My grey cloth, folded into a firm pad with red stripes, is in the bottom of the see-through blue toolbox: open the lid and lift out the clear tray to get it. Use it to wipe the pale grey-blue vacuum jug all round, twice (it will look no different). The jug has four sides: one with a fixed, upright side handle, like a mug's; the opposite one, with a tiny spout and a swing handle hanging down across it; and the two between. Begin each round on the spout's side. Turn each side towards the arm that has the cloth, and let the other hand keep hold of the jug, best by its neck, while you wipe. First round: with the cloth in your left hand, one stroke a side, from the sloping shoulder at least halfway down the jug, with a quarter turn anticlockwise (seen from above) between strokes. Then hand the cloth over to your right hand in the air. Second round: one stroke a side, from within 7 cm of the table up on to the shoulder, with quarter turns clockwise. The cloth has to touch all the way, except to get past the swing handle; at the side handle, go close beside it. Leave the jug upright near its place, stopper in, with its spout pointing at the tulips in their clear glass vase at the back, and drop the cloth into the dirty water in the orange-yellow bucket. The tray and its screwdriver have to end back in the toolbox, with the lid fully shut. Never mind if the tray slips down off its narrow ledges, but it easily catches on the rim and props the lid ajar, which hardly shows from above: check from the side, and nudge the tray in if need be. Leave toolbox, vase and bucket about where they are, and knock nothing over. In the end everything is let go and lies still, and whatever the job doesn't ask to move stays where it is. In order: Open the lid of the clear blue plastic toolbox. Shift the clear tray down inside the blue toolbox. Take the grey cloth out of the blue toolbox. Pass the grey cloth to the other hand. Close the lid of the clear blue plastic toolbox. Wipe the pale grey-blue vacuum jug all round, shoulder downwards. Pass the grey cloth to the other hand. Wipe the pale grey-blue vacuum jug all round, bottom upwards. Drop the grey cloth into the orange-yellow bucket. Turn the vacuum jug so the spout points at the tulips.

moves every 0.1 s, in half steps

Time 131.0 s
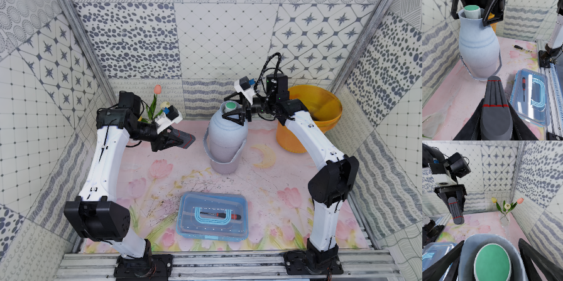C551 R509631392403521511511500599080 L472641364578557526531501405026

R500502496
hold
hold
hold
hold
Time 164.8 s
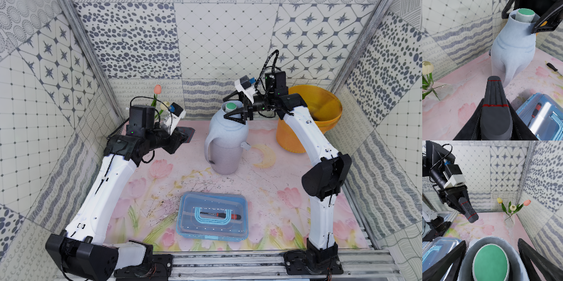C551 R509630391402521501501500600078 L474641369553556563577500436026

R501510503 L534500550503504499490
R500514500 L546498573503506499490
R500514500 L537496556505504499490
R502514501 L537488556506504497490
R503514502499504495490 L540482558508504498490
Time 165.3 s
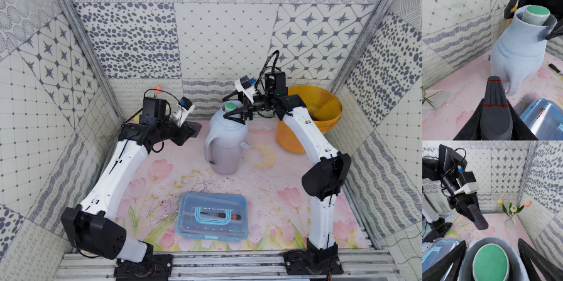C551 R508630391402519499499500600078 L480643379554558560575499433026

R504514500499504495490 L550478573509504496490
R504514500499504495490 L555494537506506494490
R503514499499504495490 L557504494504506493490
R502514501499504495490 L540508475505510491490
R500514500499504495490 L522512478509510489490
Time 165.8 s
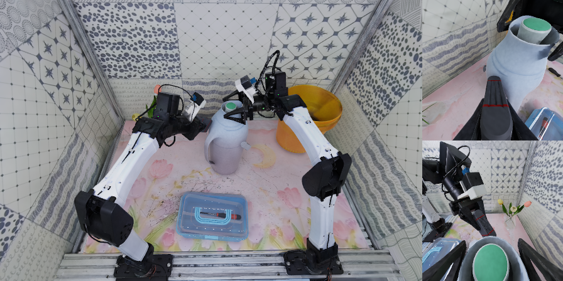C551 R509630391402518499499500600078 L489644384557556560572500431026

R500514500500504493490 L505536487509512489490
R500514500499504495490 L499562490508512491490
R499512497499504495490 L501584494504510493490
R500512500500504496490 L510590494503510495490
R498512499499504495490 L518570497506510494490
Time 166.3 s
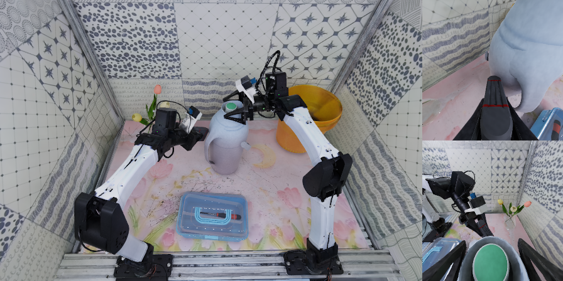C551 R509630391402518499499500600078 L486659384557555561573499432026

R498514499499502495490 L524560495508512493490
R497514501499502495490 L524560498509512492490
R497512501499502495490 L523560497508512493490
R497512501499504495490 L522568494506512494490
R497512501499504495490 L521576496502510497490
